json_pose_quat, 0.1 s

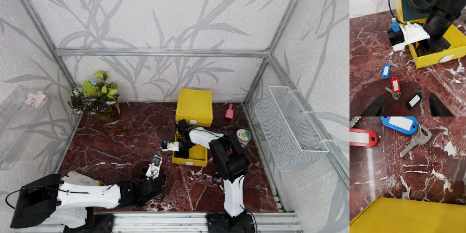R 326 -78 22, -1 34 -94, 100 -2 -2, 41. L 200 13 122, 80 -30 -52, -35 -94 -1, 64. Camera -108 -49 898, 63 -1 -78, 0 -100 1
{"right": {"position": [0.326, -0.078, 0.022], "rotation": [0.126, -0.705, -0.688, -0.115], "gripper": 0.041}, "left": {"position": [0.200, 0.013, 0.122], "rotation": [0.083, 0.857, -0.159, 0.483], "gripper": 0.064}}

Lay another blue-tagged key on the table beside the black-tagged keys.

{"right": {"position": [0.327, -0.080, 0.017], "gripper": 0.037}, "left": {"rotation": [0.082, 0.857, -0.158, 0.483]}}
